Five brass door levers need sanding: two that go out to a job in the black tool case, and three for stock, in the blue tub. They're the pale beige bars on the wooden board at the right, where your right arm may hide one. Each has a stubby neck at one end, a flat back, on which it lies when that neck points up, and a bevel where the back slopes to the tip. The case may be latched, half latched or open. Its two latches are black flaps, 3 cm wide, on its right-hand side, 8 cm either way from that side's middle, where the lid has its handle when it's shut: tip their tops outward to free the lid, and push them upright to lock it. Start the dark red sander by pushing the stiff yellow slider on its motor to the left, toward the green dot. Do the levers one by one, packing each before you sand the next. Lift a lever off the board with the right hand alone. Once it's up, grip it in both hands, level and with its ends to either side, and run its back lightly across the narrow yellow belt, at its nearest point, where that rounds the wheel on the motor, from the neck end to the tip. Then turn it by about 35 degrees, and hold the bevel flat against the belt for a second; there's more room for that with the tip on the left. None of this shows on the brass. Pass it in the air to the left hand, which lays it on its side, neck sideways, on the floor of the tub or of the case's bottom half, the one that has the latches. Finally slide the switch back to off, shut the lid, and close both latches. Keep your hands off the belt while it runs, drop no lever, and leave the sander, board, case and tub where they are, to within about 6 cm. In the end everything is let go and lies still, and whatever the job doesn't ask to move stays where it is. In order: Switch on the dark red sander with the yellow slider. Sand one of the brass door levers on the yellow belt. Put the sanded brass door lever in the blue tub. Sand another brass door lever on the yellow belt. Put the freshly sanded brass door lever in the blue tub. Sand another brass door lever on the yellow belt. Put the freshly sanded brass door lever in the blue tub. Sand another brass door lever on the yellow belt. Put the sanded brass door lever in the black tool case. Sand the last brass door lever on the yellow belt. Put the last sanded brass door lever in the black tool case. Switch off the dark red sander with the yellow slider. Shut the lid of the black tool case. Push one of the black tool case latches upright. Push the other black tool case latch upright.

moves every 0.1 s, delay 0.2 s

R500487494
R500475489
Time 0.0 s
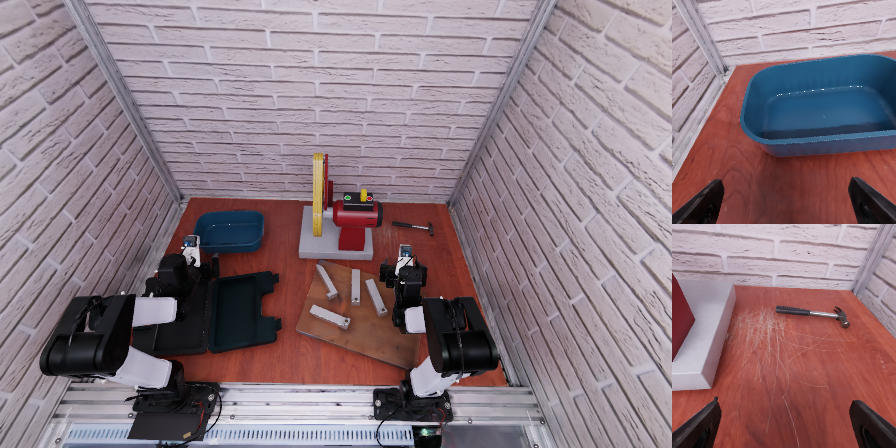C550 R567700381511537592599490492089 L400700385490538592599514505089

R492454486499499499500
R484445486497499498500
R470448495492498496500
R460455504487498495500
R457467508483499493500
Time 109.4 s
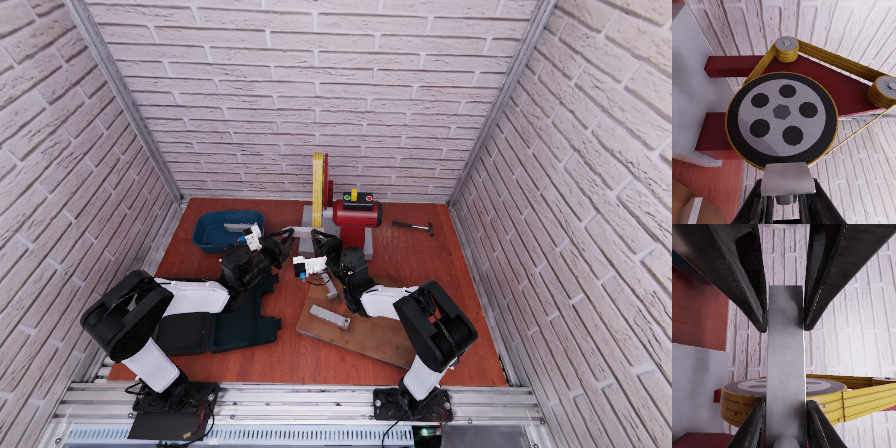C550 R493667384444506583498400505027 L480670385558500581502400499027

R519491502505503499490 L518490502
R519492502504502499490 L518491502
R519493502504502499490 L518492502
R519492502504503499490 L518492502500501498500
R518492502504503499490 L518492503
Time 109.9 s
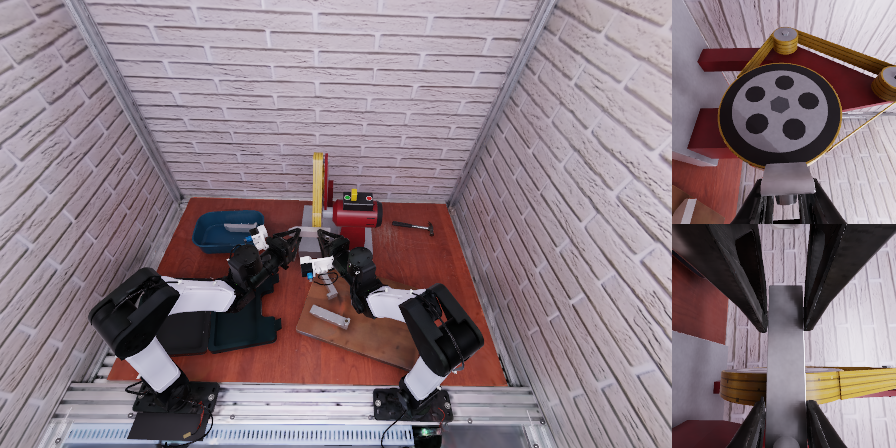C550 R498667384444505583498400505027 L484670385558500581502400499027

R518492502504503499490 L518492503
R519492503504503499490 L518492503
R519492503504503499490 L518491503
R500500500500500500490 L500500500500500500500
R500500500
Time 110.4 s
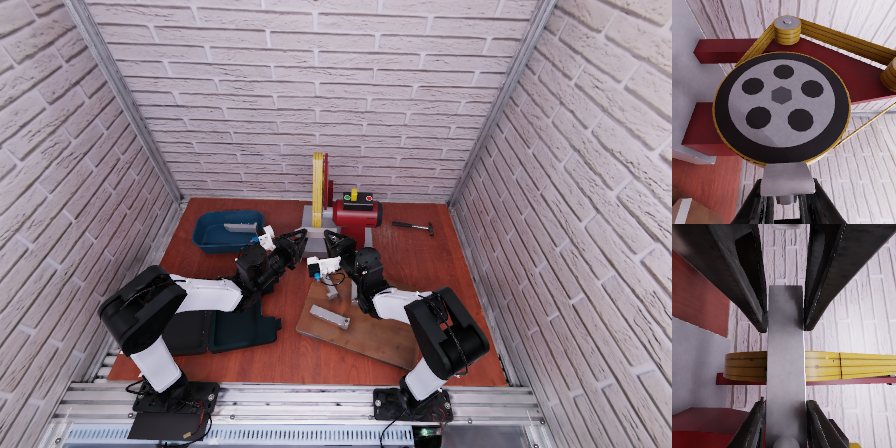C550 R502667384444506583498400506027 L489670385559500581502400499027

L497501500
hold
hold
R501500502
R501500502
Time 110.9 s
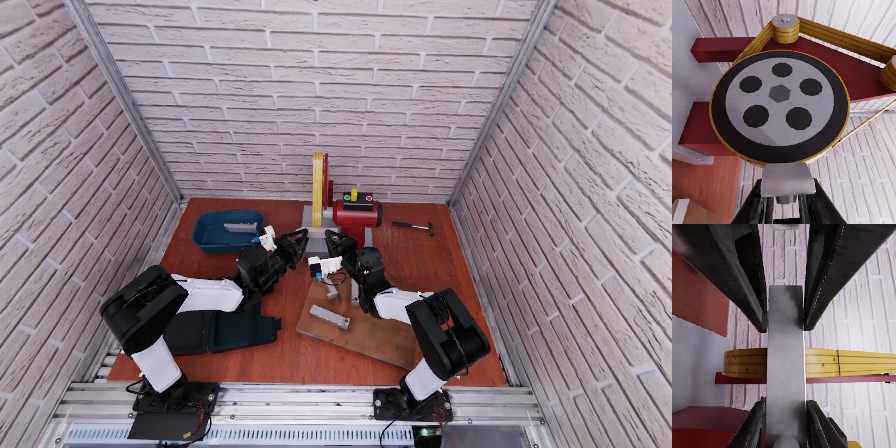C550 R503667384443506582497400505027 L489670384558500581501400499027

R501500502
R502500502
R502500502
R502500502
R502499502
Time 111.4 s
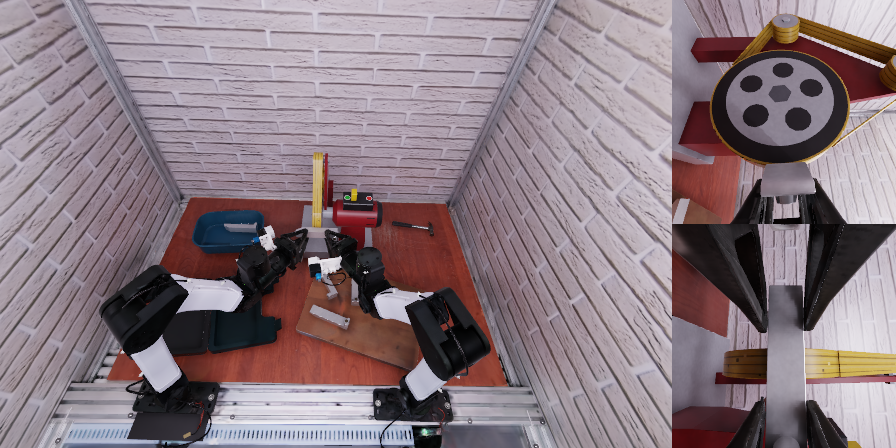C550 R503667384443506582497400505027 L489670384559500581501400499027

hold
hold
hold
hold
hold
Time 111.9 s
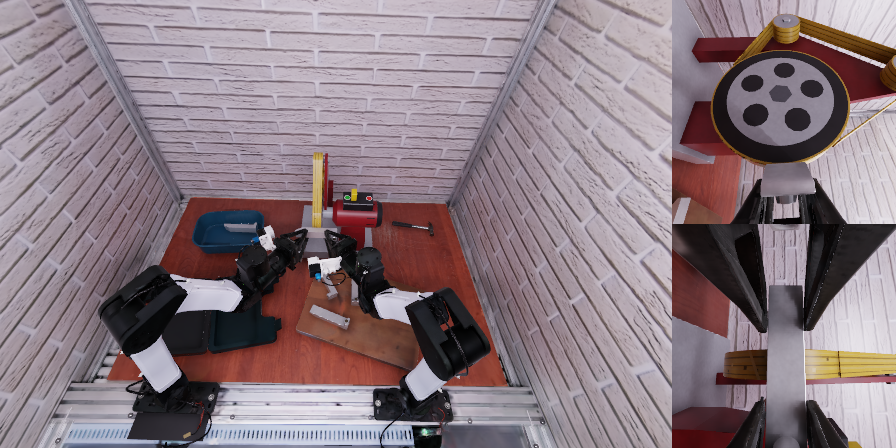C550 R502667384444506582498400506027 L489670384559500581502400499027

hold
hold
hold
hold
hold
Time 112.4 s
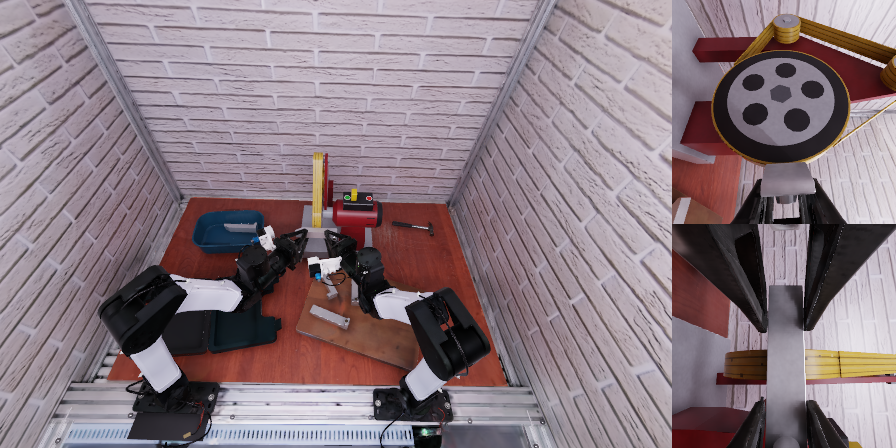C550 R502667384444506582498400506027 L489670384559500581502400499027

hold
hold
hold
hold
hold
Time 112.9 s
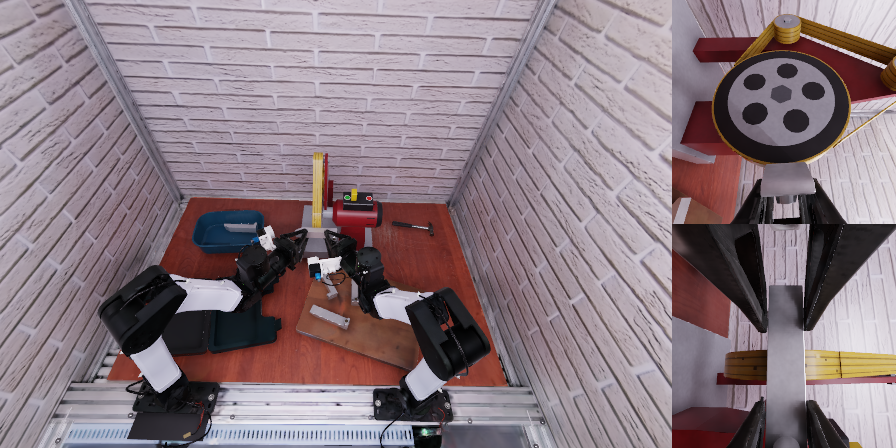C550 R502667384444506582498400506027 L489670384559500581502400499027

hold
hold
hold
hold
R502496502502499499490 L502497501502499500500
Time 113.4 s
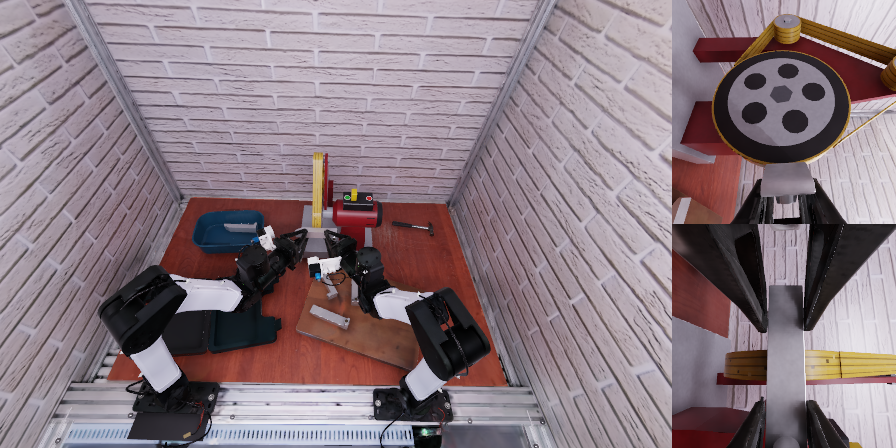C550 R502667384443506582498400506027 L489670384559500581502400499027

R503493503504498499490 L503494502503498499500
R506492504504497499490 L505493503504497499500
R509492504505497499490 L507492504504497499500
R512493503504498499490 L511493504503497499500
R514493503504499499490 L513493504503498499500
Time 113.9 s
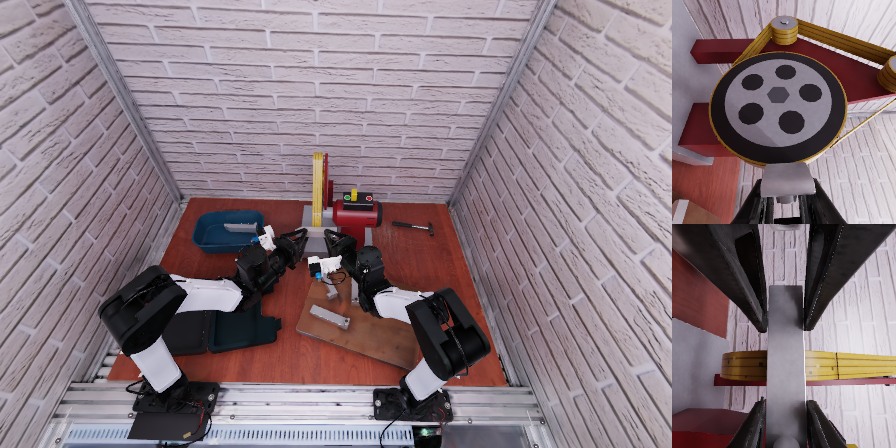C550 R502666384442506581497400505027 L489670384558500581501400498027

R516493503504500499490 L515493505503498498500
R500500500500500500490 L500500500500500500500
R500500500500500500490 L500500500500500500500
R500498499
R501498499 L501498499
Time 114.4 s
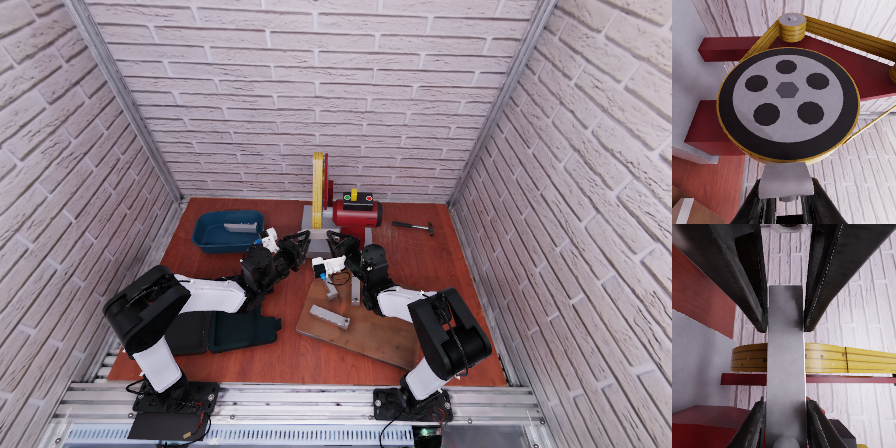C550 R504668384440509579496400508027 L491672384557502582503400500028

R501498499
R501498499
R501498499
R501498499
R501498499
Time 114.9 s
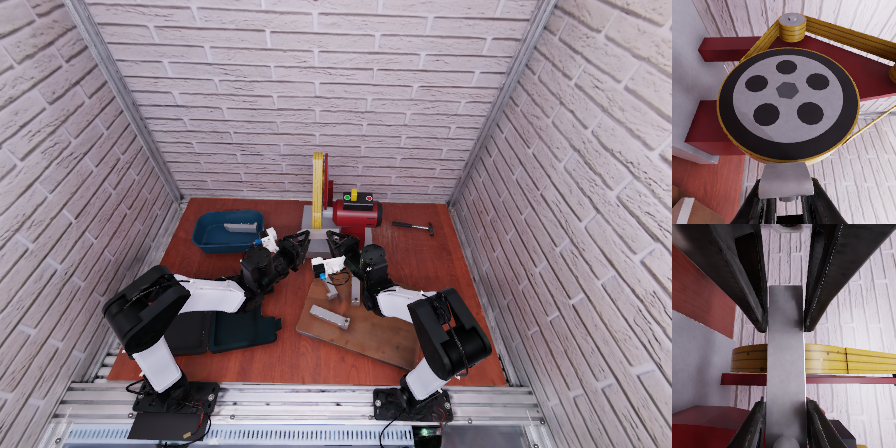C550 R504668384440509580496400508027 L490672384557502582503400500028

R501498500
hold
hold
hold
hold
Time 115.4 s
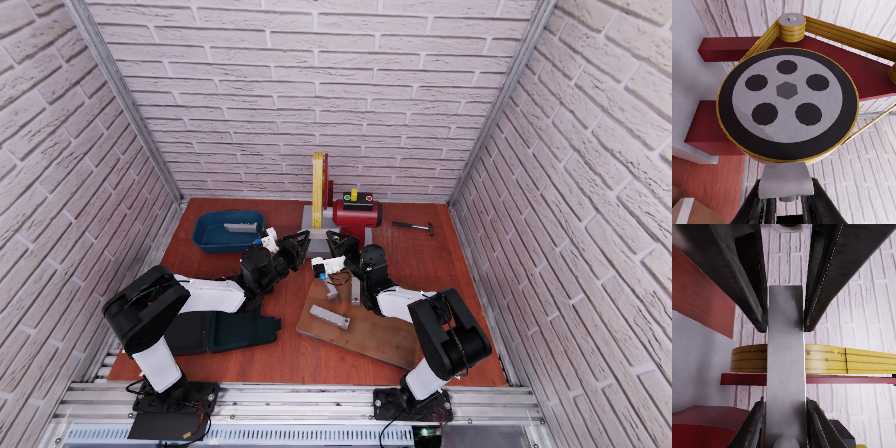C550 R504668384440509580496400508027 L490672384557502582503400500028

hold
hold
hold
hold
hold
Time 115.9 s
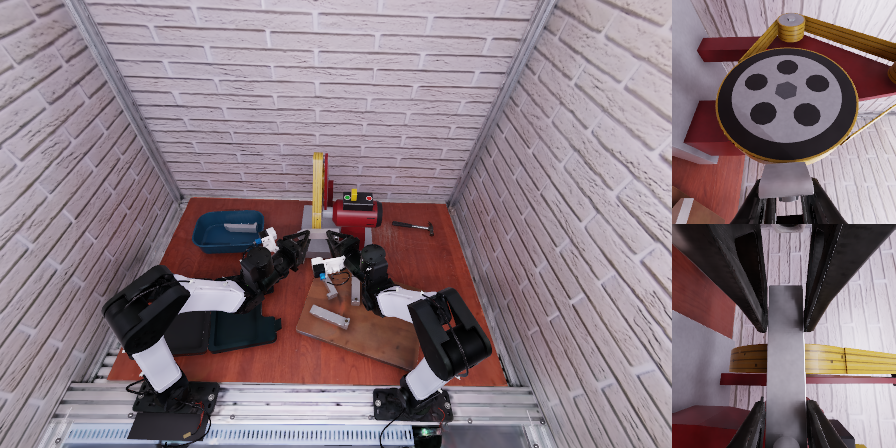C550 R504668384440509580496400508027 L490672384557502582503400500028

hold
hold
hold
hold
hold
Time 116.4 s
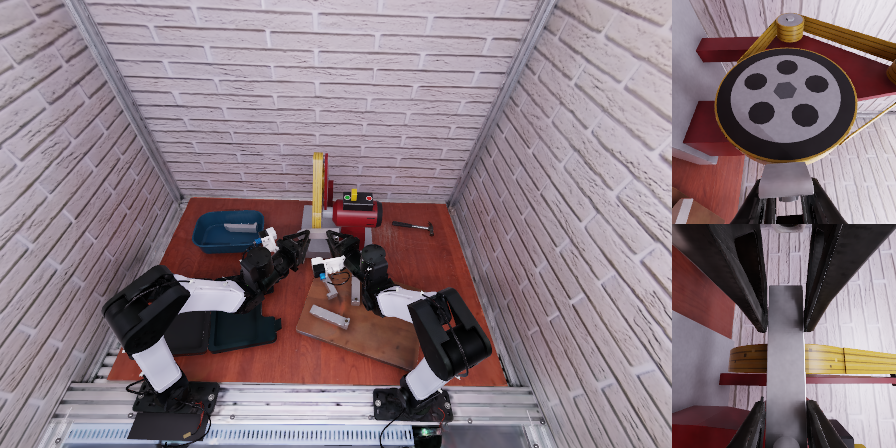C550 R504668384440508580496400507027 L490671384557501582503400500028

hold
hold
hold
hold
hold
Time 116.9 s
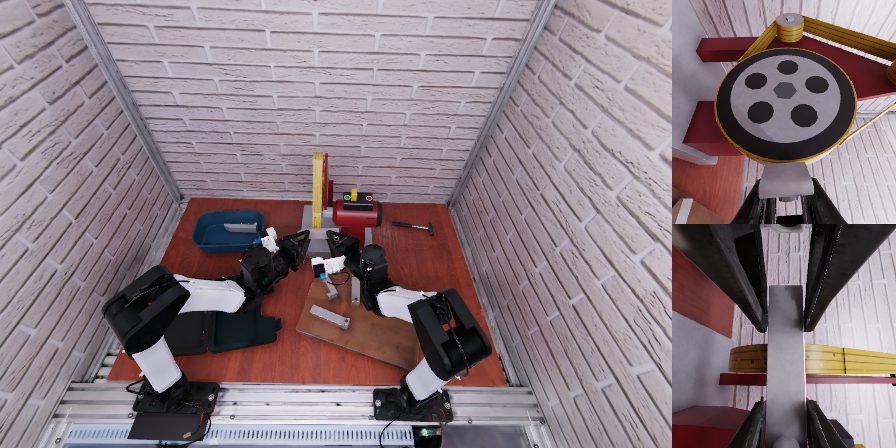C550 R504668384440508580496400507027 L490671384557501582503400500028

hold
hold
hold
R501497500501501501490 L501497501501501500500
R502494500503503501490 L501494502503502501500
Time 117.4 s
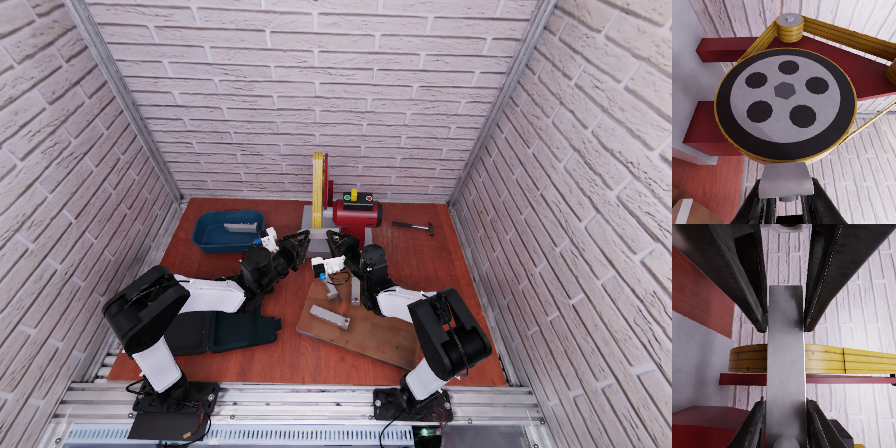C550 R504668384440508580496400507027 L490671384557501582503400499028

R503491500505504501490 L502491503504504501500
R504488501506505502490 L503488504506505501500
R506489501505505501490 L506489503505505501500
R508492501504504501490 L509491502504505501500
R510495501503503500490 L511495502502503501500
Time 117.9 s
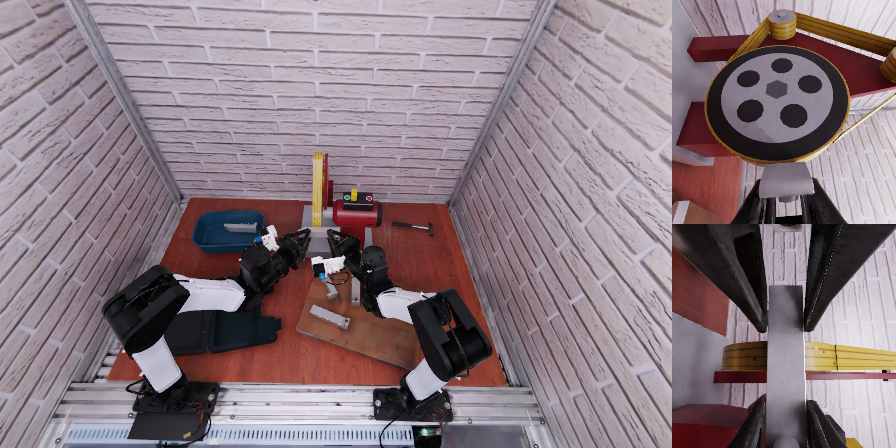C550 R504666384442505581497400504027 L491669384559499581504400496028

R511497502 L512497503
R513501502 L513501503
R514504502 L514504503
R515506502 L514507503
R514509502498500498490 L514509503
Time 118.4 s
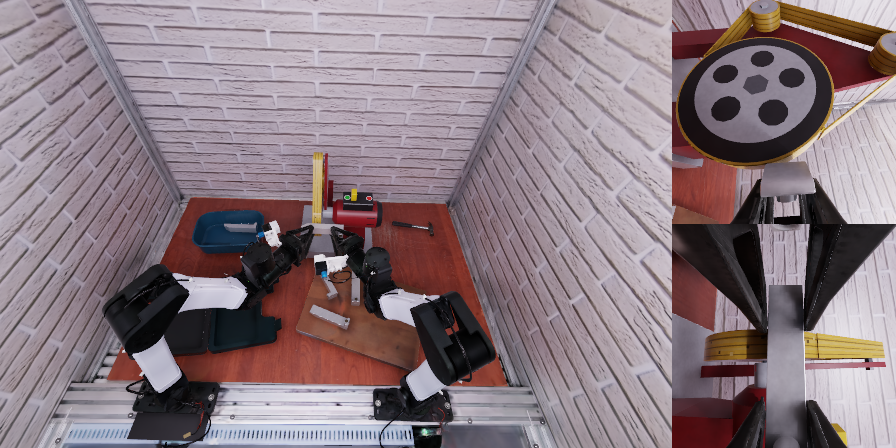C550 R507662384444500583499400500027 L494665384560496580504400492027

R514508502498500498490 L514509504
R514509502498500498490 L514509504
R514508502498500498490 L514509504
R514508502498500498490 L514508504
R510507497498504498490 L510508502499504501500
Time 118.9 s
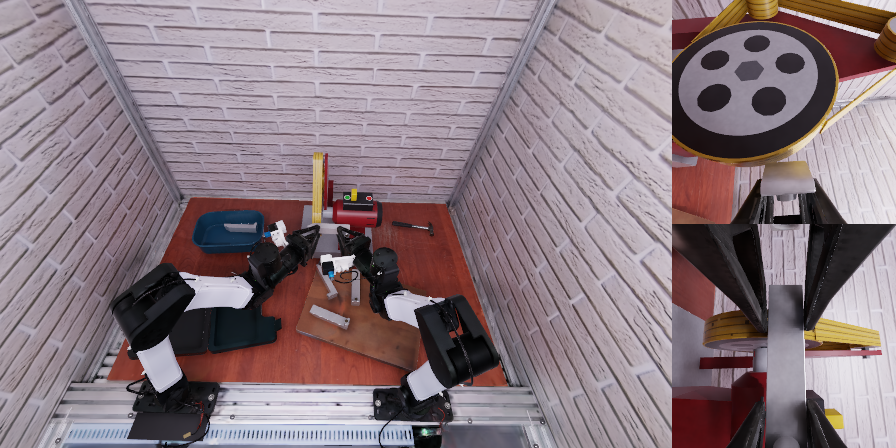C550 R512662384444500583500400499027 L498665384561496579504400492027

R507507493498507498490 L507508500499508501500
R505508486497514499490 L505509495499514501500
R502508482497519499490 L505509492499519501500
R499509483496523499490 L501510493499523502500
R495510484496524500490 L497511494499525502500
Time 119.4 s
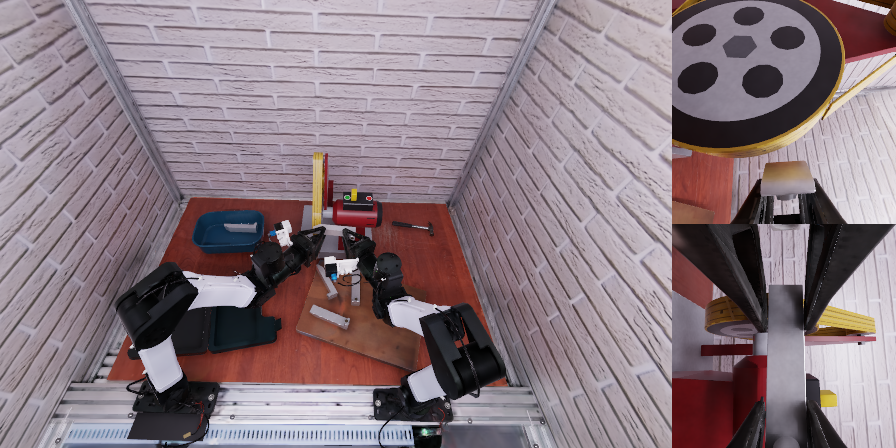C550 R516662381452499588500400498027 L502665383567495574503400491027

R492510487495523500490 L495511496499526503500
R492510489496521500490 L496511496499525503500
R493510492496518500490 L497511498499521503500
R494509496496516499490 L498510501499518503500
R491509498497514499490 L497510504499516502500
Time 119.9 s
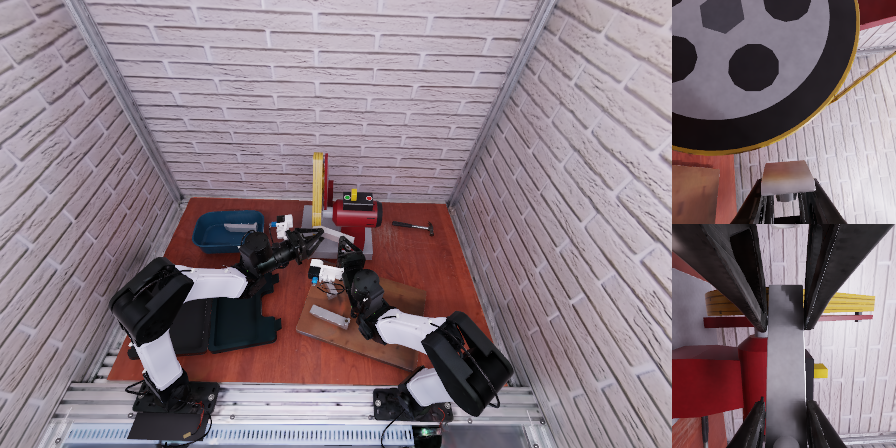C550 R514662374480499598500400499027 L502665380586495551500401490027

R491508499497513499490 L497509504499515502500
R492508500497509498490 L497509504499511502500
R493506500497508498490 L497508504499510502500
R492507500497508498490 L497507504500510502500
R493507502497506498490 L497508504500508501500
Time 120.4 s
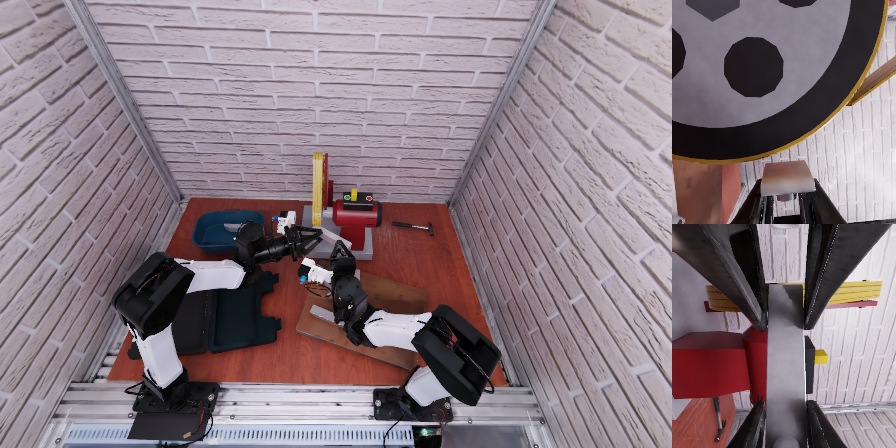C550 R512663372496500600501400500027 L501666379593496536499400491027

R494508503497504498490 L497509504499505501500
R495508503498501497490 L498509504500503501500
R495507504498501497490 L498509504
R495507504498501497490 L498509504
R494506504498500497490 L498508504
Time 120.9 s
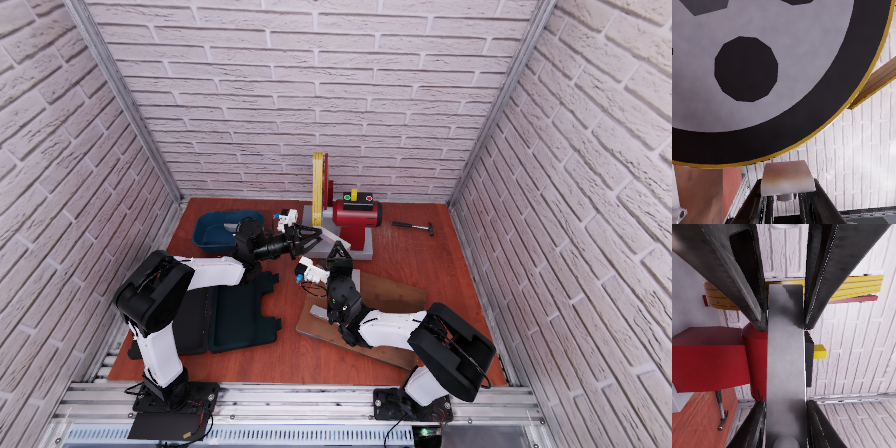C550 R512663371503501600502400501027 L501665379595496530499400491027

R495505503 L498506503
R496503502 L499504501
R497503501 L500503500
R497502500 L500503500
R498503500 L501503500
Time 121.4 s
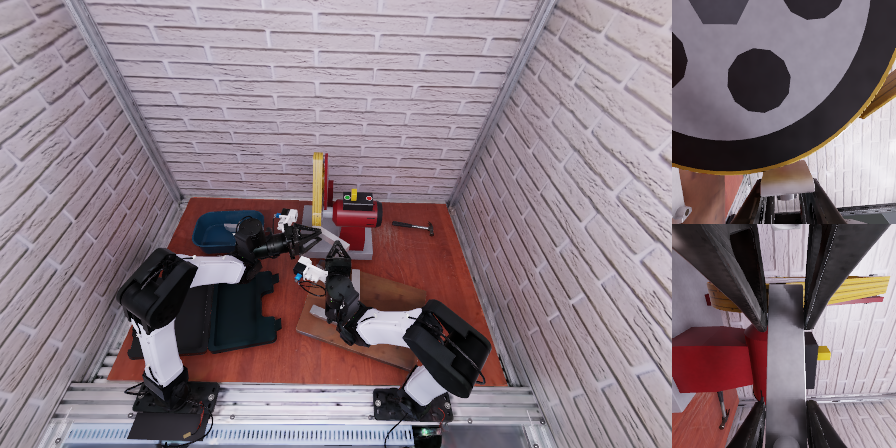C550 R511664372504501600501400501027 L500667380596496529499400491028

R498503500 L501503500
R498502500 L501503500
R498502500 L501502500
R498501500
R498501500
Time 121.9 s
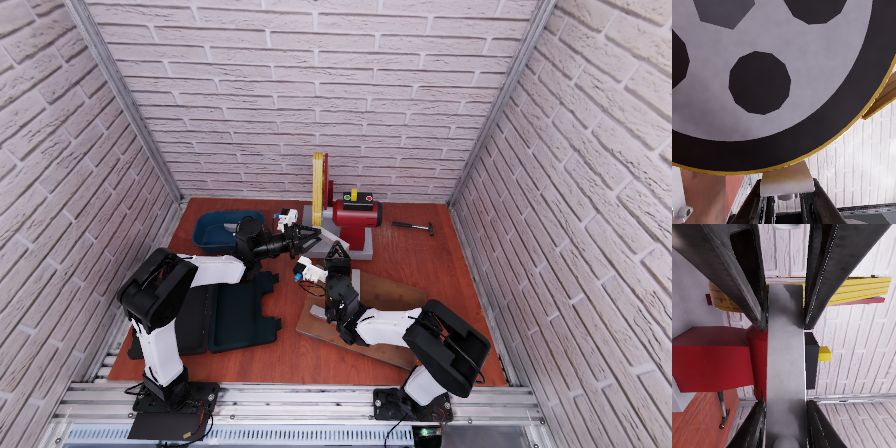C550 R511664372504502600501400502027 L500667380596497528499400491028

hold
hold
hold
hold
hold
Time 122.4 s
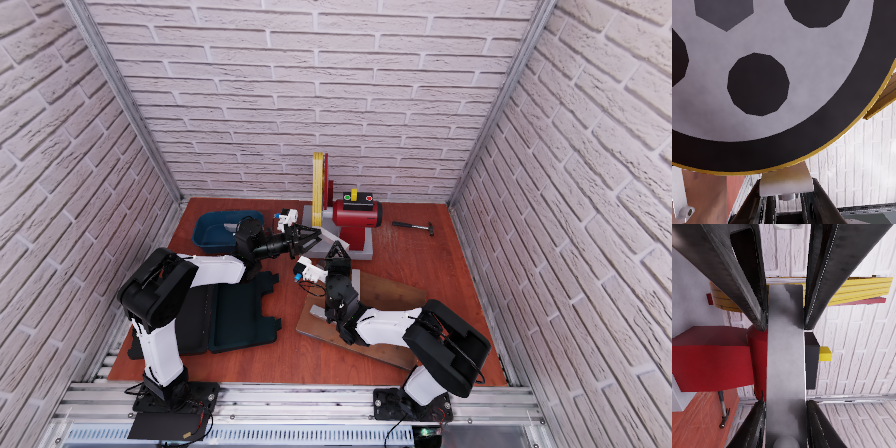C550 R511664372504502600500400502027 L500667380596497528499400491028

hold
hold
hold
hold
hold
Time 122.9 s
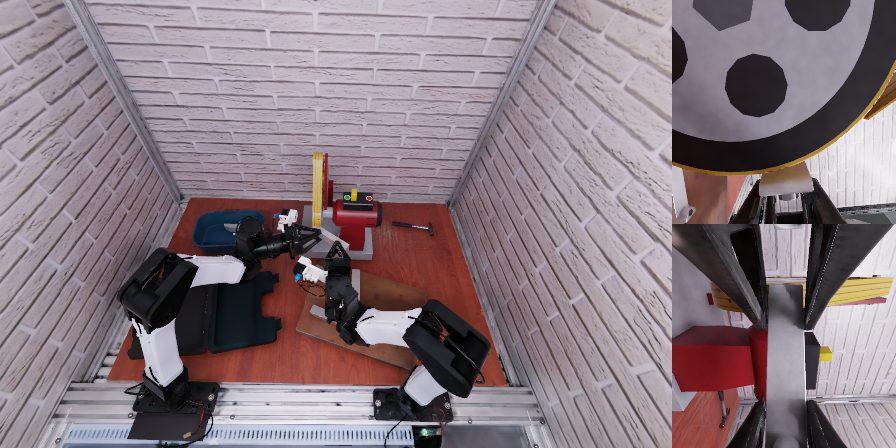C550 R511664372504502600500400502027 L500667380596497528500400490028

hold
hold
hold
hold
hold
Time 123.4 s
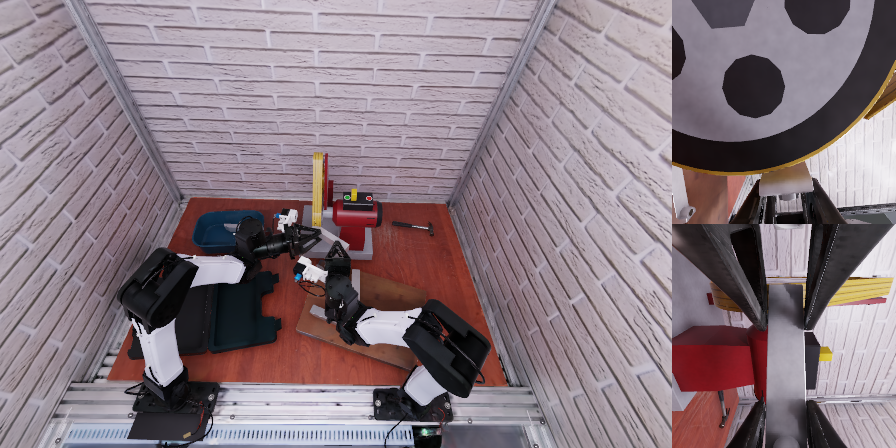C550 R511664372504502600500400502027 L500667380596497528500400490028

hold
hold
hold
hold
hold
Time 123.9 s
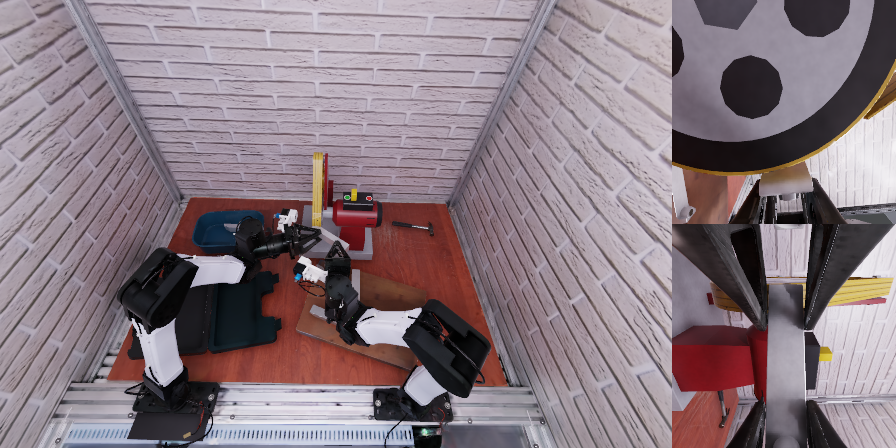C550 R511664372504502600500400502027 L500667381596497529500400490028

hold
hold
hold
hold
hold
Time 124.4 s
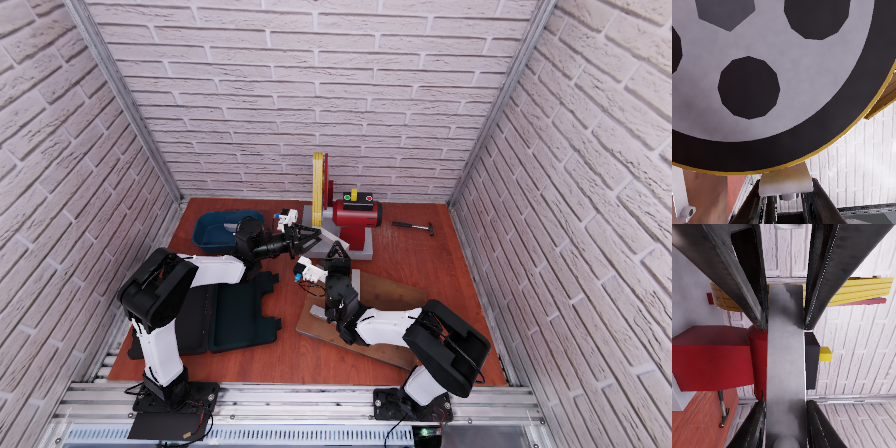C550 R511664372504502600500400502027 L500667381596497529500400490028

hold
hold
hold
hold
hold
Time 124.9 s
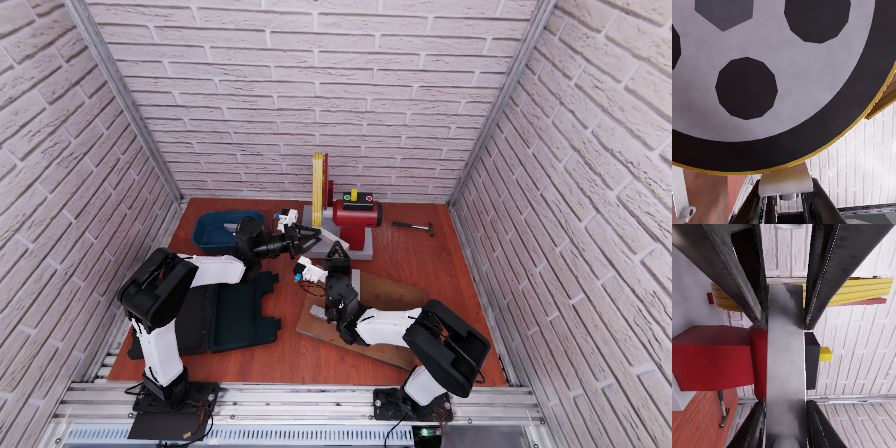C550 R511664372504502600500400502027 L500667381596497529500400490028

R500499502501501501490 L499499503500500499490
R501499505501502502490 L498498506
R500499507 L498499508
R501500508 L499500508500501498490
R502500505 L500500504
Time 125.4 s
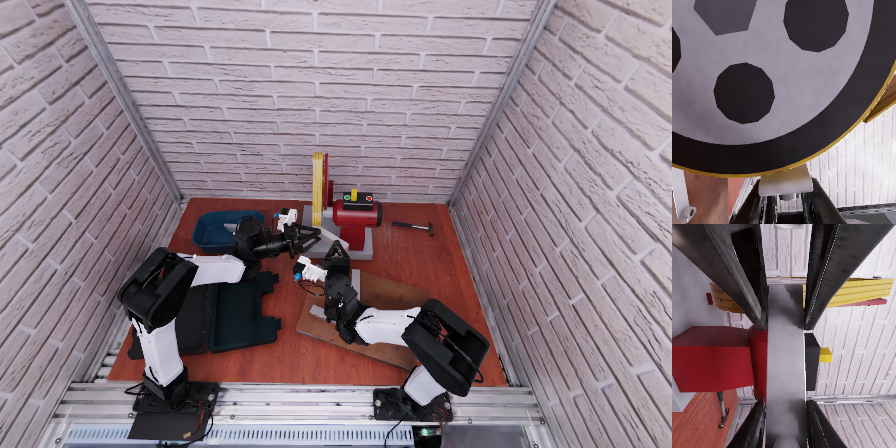C550 R511664373504502600499400502027 L500667381596497528500400490028

R502498502 L500498502
R502492502503501503490 L500491502503499498490
R502491502503501503490 L500489503504499498490
R501492501503501503490 L500490502504499498490
R501492501503501503490 L499490503504499498490
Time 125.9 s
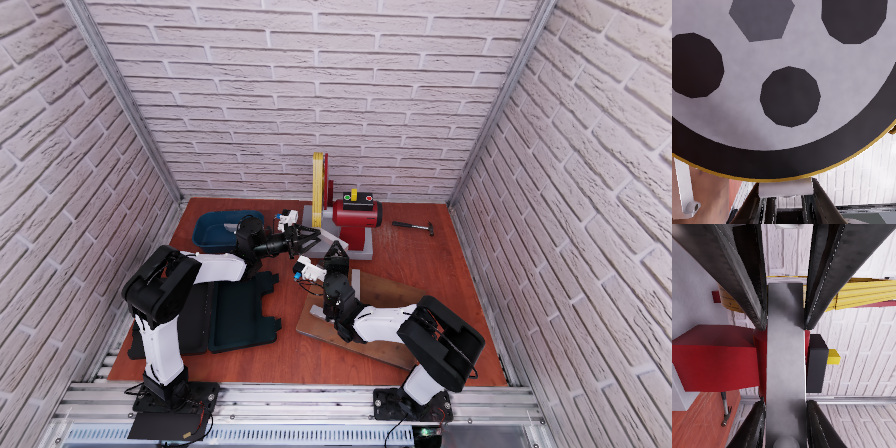C550 R511666374506504600498400504027 L500670382596499526500400495028

R501493501503500503490 L499491503504499498490
R501494501502500503490 L499492502504498498490
R500494500502500504490 L500493502504499498490
R500495500502500504490 L499493502504498499490
R500496500502500504490 L499494502504498499490
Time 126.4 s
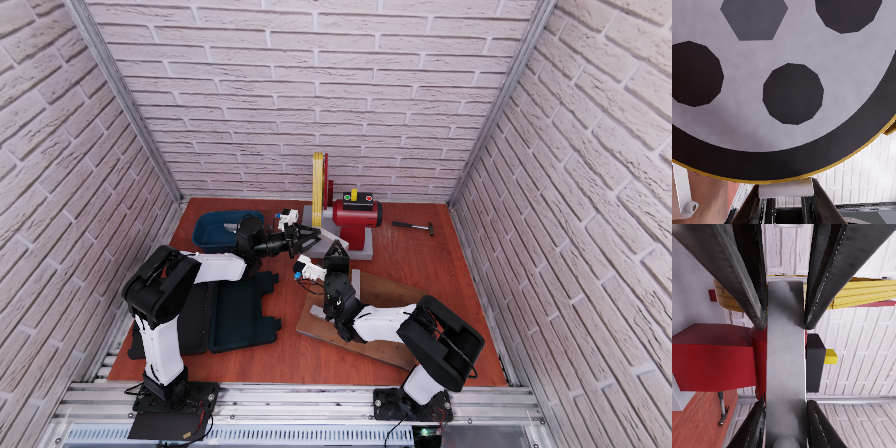C550 R511666374506503600497400503027 L500669382597498526499400494028

R500496500501500504490 L499494502503498499490
R500496500501500504490 L499495502503498499490
R500496500501500504490 L499495502503498499490
R500500500500500500490 L500500500500500500490
R500500500
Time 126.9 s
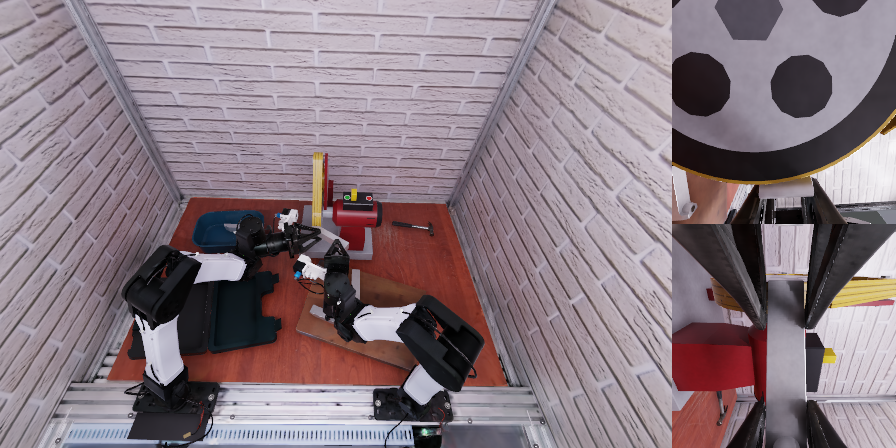C550 R511665374507502600497400503027 L500669382597497526499400494027

hold
R500500499
hold
hold
hold
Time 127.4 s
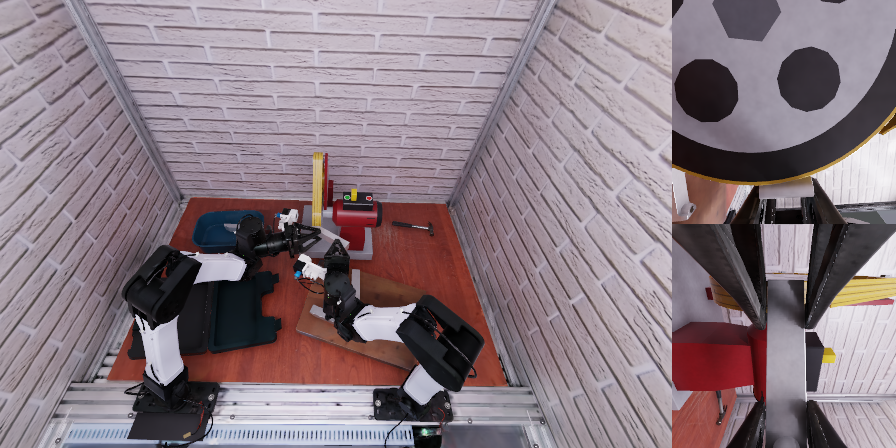C550 R511665374507502600497400502027 L500669382597497526499400494027

hold
hold
hold
hold
hold
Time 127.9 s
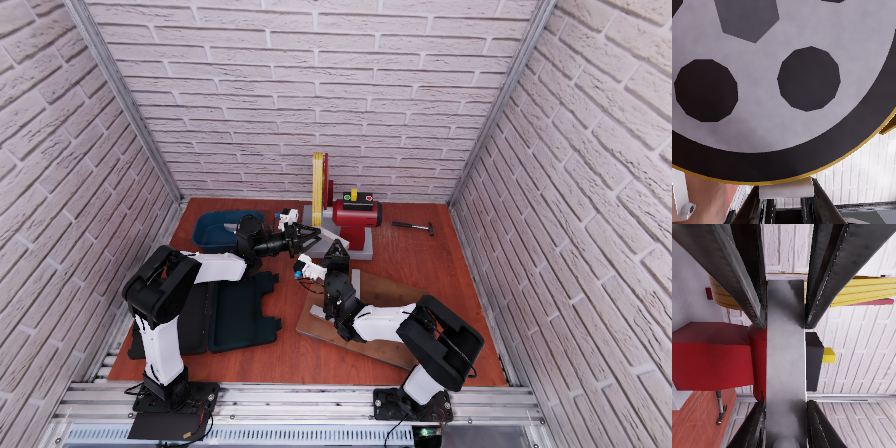C550 R511665374507502600497400502027 L500669382597497526499400494027

hold
hold
hold
hold
hold
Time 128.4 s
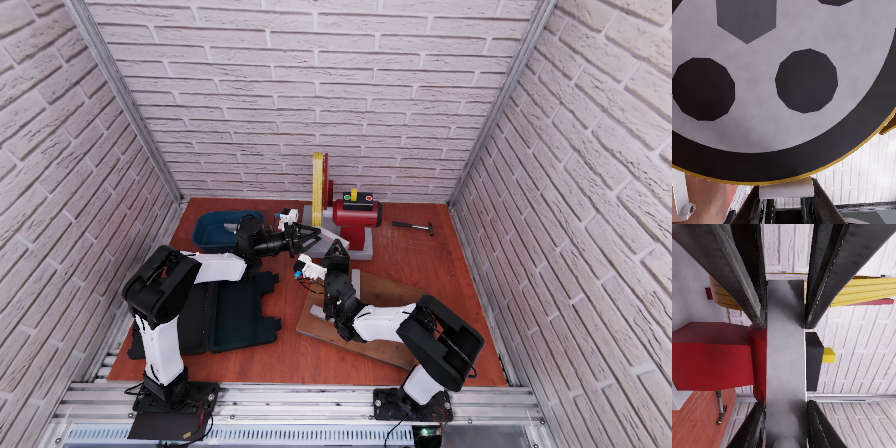C550 R511665374507502600497400502027 L500669382596497526499400494027

hold
hold
hold
hold
hold
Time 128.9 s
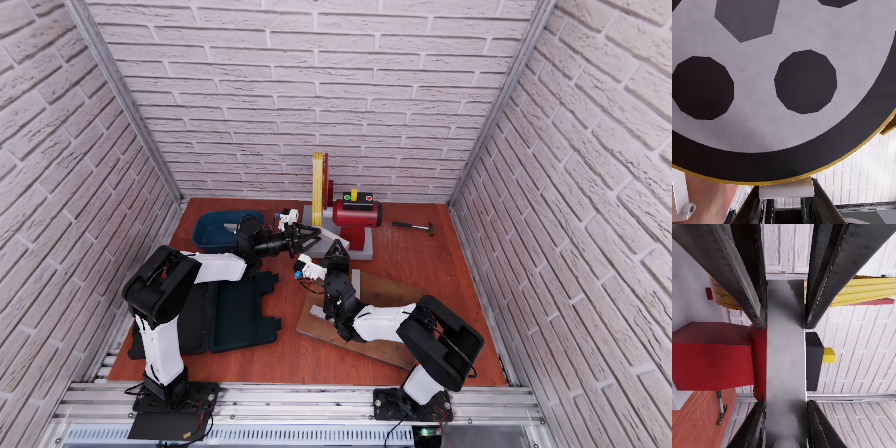C550 R511665374507502600497400503027 L500669382597497526499400494027

hold
hold
hold
hold
hold
